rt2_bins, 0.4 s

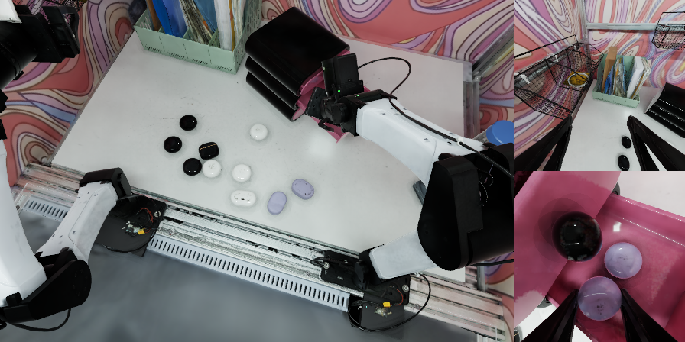R 368 -113 101, 58 17 -79, 1 -98 -20, 51. L 198 362 387, 93 23 -27, 24 -97 0, 71. Camera -96 -66 696, 38 10 -92, 28 -96 0

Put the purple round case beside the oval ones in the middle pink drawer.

0 128 128 127 128 128 128 84 128 128 128 128 128 128 63
